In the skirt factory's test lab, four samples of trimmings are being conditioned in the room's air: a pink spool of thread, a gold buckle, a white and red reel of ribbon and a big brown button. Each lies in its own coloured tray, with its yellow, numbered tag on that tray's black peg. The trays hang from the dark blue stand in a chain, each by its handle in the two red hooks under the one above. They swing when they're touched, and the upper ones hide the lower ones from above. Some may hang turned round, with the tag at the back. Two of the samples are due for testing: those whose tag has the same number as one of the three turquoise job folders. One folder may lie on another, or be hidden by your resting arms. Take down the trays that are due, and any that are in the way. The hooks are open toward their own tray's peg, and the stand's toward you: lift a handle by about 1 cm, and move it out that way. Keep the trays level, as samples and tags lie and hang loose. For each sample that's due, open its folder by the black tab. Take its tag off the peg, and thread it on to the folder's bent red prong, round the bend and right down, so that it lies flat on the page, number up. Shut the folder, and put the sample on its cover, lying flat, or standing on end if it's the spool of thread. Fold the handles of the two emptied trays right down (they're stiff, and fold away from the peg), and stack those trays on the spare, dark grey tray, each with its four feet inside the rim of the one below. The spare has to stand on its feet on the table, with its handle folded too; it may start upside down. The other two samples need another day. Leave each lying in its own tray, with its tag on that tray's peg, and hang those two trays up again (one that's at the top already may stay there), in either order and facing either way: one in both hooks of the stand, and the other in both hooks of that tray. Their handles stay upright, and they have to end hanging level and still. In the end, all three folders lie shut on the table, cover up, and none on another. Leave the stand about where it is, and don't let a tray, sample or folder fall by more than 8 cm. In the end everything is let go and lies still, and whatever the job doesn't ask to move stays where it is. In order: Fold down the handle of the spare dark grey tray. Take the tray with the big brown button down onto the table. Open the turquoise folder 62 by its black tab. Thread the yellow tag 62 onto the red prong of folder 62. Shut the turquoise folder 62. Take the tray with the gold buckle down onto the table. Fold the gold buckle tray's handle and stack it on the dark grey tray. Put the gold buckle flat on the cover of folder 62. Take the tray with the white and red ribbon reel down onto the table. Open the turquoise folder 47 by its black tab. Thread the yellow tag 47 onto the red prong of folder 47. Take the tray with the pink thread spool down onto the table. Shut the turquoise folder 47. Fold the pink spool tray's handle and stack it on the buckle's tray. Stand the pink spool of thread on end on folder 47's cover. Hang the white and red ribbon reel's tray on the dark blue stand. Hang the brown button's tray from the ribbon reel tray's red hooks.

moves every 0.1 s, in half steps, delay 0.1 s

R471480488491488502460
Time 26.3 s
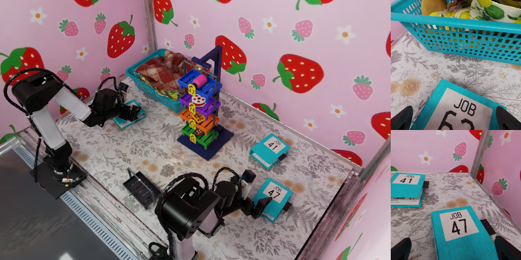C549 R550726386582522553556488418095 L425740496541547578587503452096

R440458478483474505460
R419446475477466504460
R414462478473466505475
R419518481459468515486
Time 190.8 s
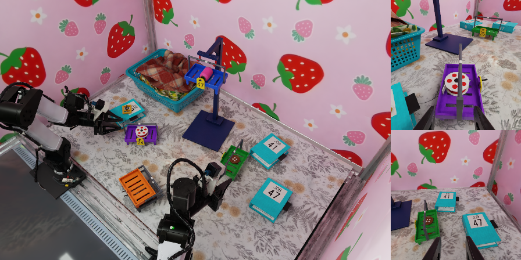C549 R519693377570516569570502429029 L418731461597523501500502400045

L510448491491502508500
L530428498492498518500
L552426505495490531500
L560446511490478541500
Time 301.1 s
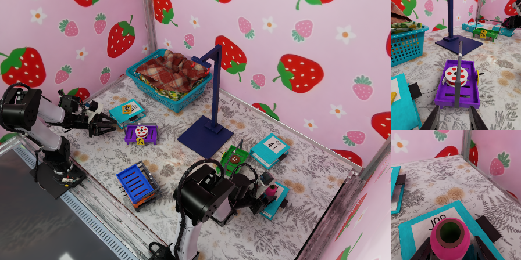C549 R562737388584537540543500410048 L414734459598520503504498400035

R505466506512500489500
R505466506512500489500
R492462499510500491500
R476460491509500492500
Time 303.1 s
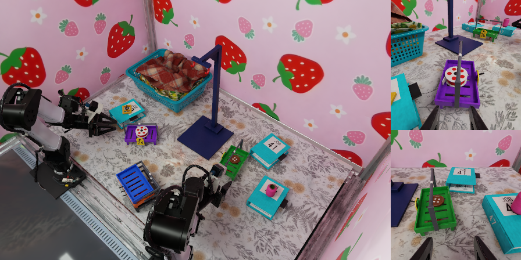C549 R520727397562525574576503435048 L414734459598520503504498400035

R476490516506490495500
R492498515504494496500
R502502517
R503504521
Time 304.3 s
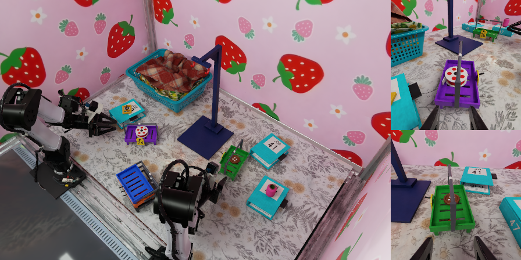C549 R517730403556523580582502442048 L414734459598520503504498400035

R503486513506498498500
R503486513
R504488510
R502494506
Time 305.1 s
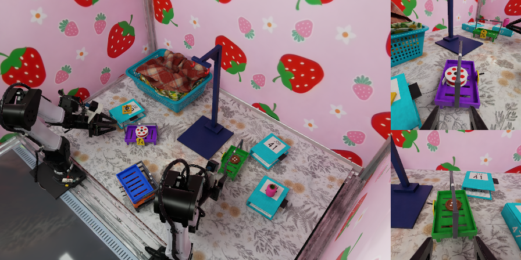C549 R517728405555521581582502443048 L414734459598520503504498400035

hold
L514508501501500501496
L527514500
L531520499
L522512510
L517502519507492499500
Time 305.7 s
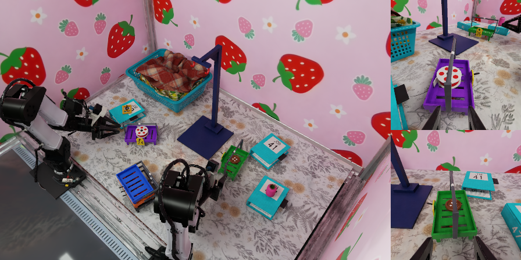C549 R517728405555520581582502443048 L418737457598521499500495400032

L517500519509492498500
L518504514506494500500
L518502514507494499500
L516500515510494499500
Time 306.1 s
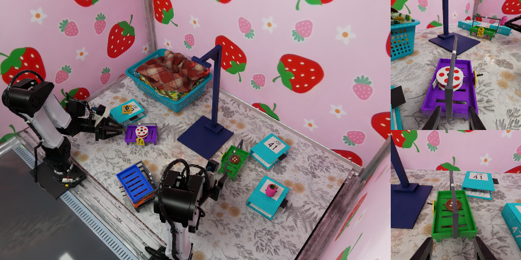C549 R517728405555520581582502443048 L420738458598521500501496400032

L516504512506494500500
L515500511506494500500
L509496510507494499500
L504496510507494499500
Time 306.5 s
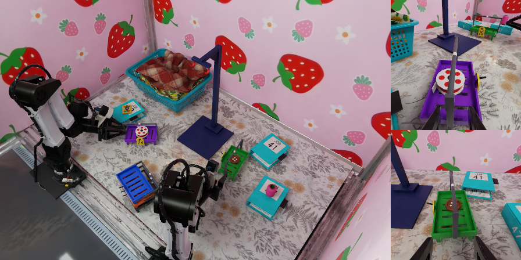C549 R517728405555520581582502443048 L423739458598520500500497400032

L499498508506494500500
L501498507503494500500
L500500506
L500500506
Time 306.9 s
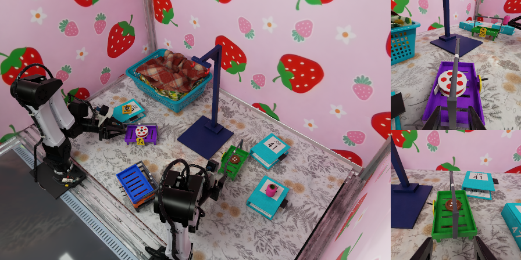C549 R517728405555520581582502443048 L423738459598520501502499400032

L500500506
L500500503
hold
hold
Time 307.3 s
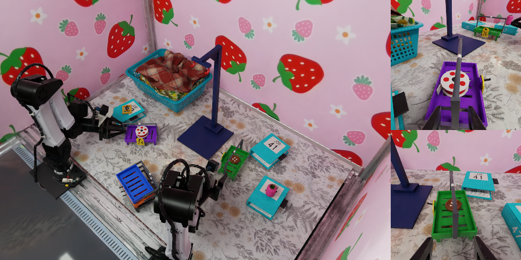C549 R517728405555520581582502443048 L423738459598520503503499400032

hold
hold
L500500500500502500469
L500500500500502500469
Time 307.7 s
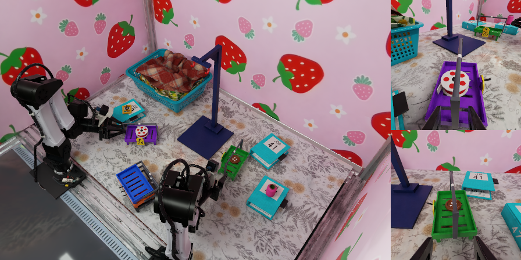C549 R517728405555520581582502443048 L423739459598520503504499400022

L500500500500502500489
L500500500500502500494
L500500500500502500494
L500500500500502500494
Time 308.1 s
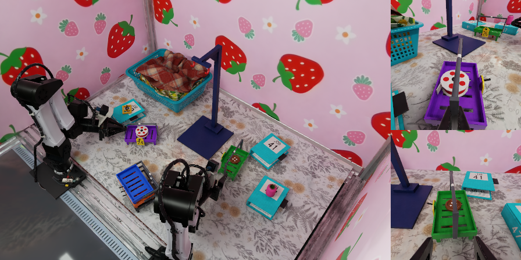C549 R517728405555520581582502443048 L423739459598520503504499400008

hold
hold
hold
hold
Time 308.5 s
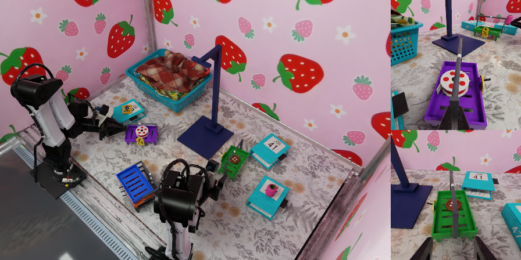C549 R517728405555520581582502443048 L423739459598520503503499400008

L500488497
L500478497
L503464497
L507458502
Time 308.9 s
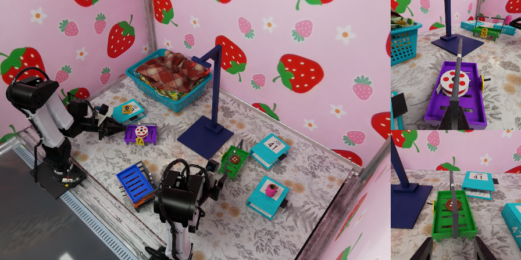C549 R517728405555520581582502443048 L422736458598521502503499400008

L517450504500506500494
L527448503497510500494
L537442502496514501494
L540442500496514501494
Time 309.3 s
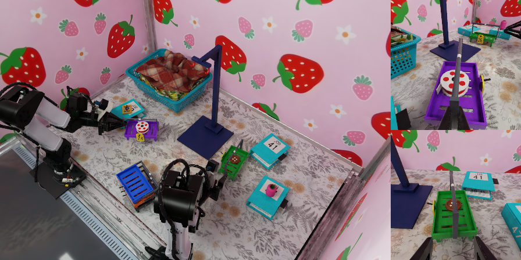C549 R517728405555520581582502443048 L425729458598520498498501400008

L544438498494516502494
L548432500496514501494
L558422499497516500494
L562412498497516500494
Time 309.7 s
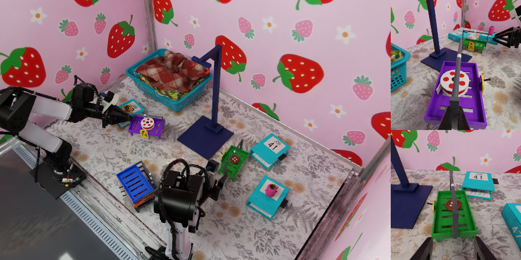C549 R517728405555520581582502443048 L433718457597521485485500401008

L572398497500518500494
L577390499500518500494
L584388498497520500494
L585390497494520502494
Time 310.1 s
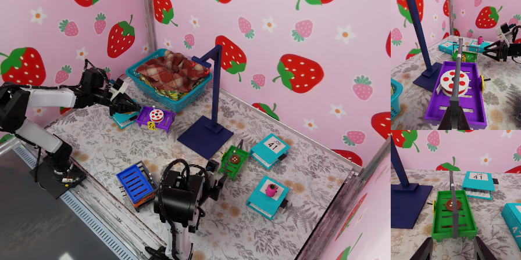C549 R517728405555520581582502443048 L444704456595520474473502404008

L585394497494520502494
L581394495494520502494
L575400495497520503494
L570404491497520503494
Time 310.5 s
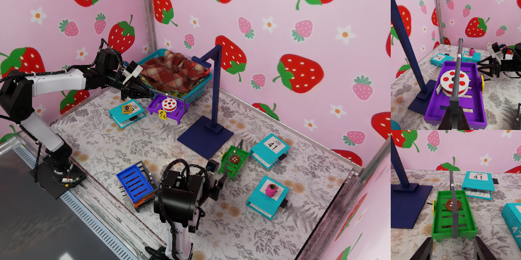C549 R517728405555520581582502443048 L458687456590520462461501408008

L564410488497522500494
L559416485497522500494
L556422488497526500494
L554424489499526499494
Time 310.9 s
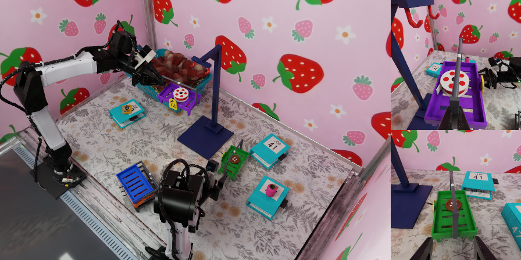C549 R517728405555520581582502443048 L470672456585522452451499413008

L551436497497526497494
L545450500497522497494
L532470503496516498494
L518484503496512498494
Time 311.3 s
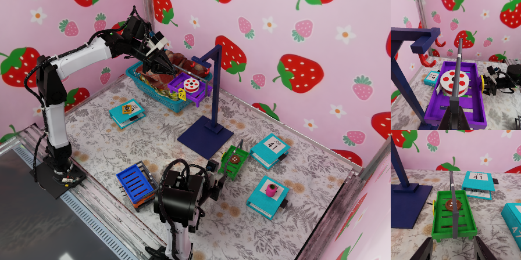C549 R517728405555520581582502443048 L479664459580522445443499417008

L511488501497510497494
L510484502499508496494
L512482505499506493494
L512482508501506492494
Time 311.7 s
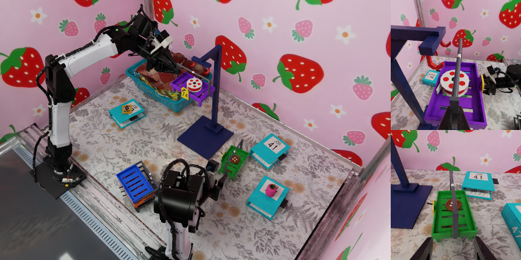C549 R517728405555520581582502443048 L481665460579523443442497418008

L511482506501506492494
L508480503501506492494
L504480499501506492494
L503480497501506492494
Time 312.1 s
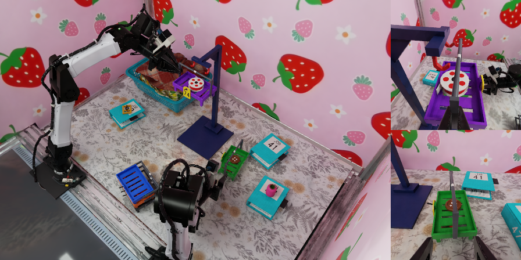C549 R517728405555520581582502443048 L482665461578524443442496419008

L503480497499506490494
L503482497499506490494
L503484497501504492494
L504488499502502493494
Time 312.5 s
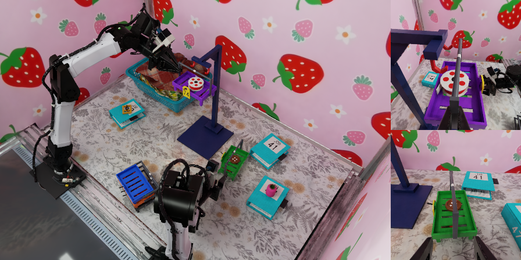C549 R517728405555520581582502443048 L482663460578522441440497420008

L504492502
L503494503
hold
hold
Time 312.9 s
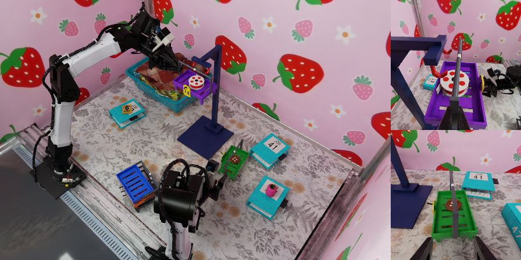C549 R517728405555520581582502443048 L483662460578520441440500420008

hold
hold
hold
L509500508
L516498512499496501494
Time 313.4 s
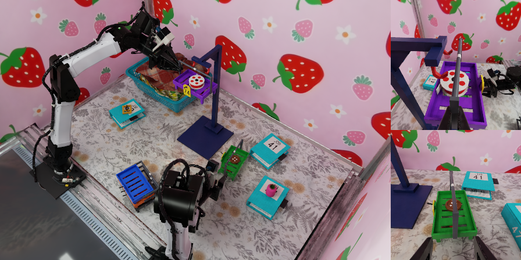C549 R517728405555520581582502443048 L483662461578520441440500420008

L516500512
L513506512498496504494
L513506515
L513506515
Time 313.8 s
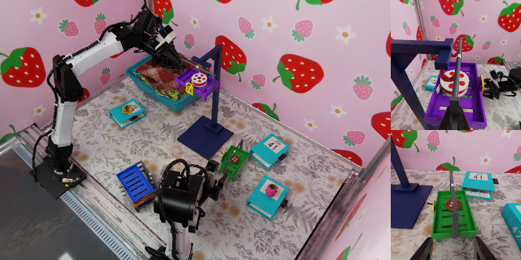C549 R517728405555520581582502443048 L486661463579519441440500420008

L506516510
L502522506497498505494
L500526503497498505494
L500524503497498505494
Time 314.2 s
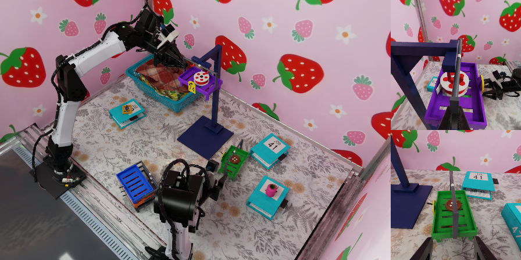C549 R517728405555520581582502443048 L487662463579519441440500420008

L500518500
L499508499
L497506500
L497508500
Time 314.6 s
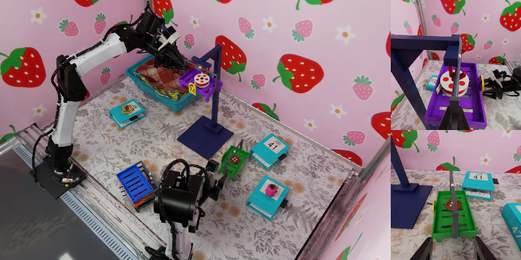C549 R517728405555520581582502443048 L487664464579519441440499420008

L497508500
L496506498
hold
hold
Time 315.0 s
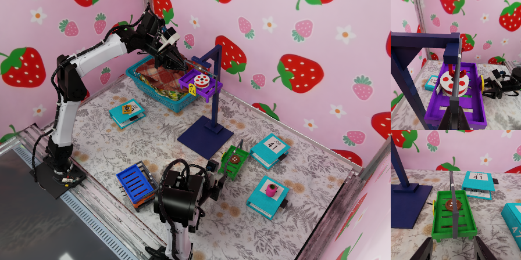C549 R517728405555520581582502443048 L487664463578519440440498420008

hold
hold
hold
hold
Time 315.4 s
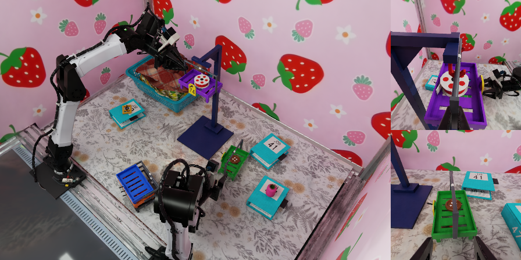C549 R517728405555520581582502443048 L487665464579519441440499420008

hold
hold
hold
hold
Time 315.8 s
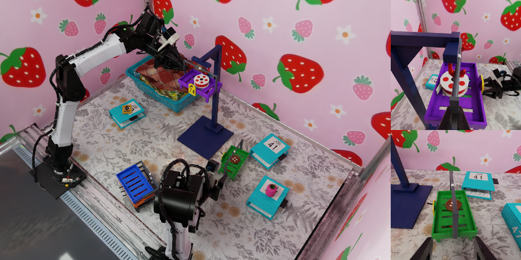C549 R517728405555520581582502443048 L487664463579520442441498419008

R500500500500500500495 L500502500501500501524
R500500500500500500495 L501500499501500501524
R500500500500500500492 L500500500501500499518
R500500500500500500492 L503494503
R500500500500500500493 L483492517
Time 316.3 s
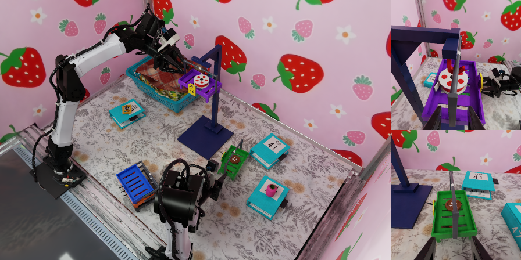C549 R517728405555520581582502443038 L486665463578521442441496419030

L464490529
L441488533503494497500
L429484528500488497500
L433484512499490496500
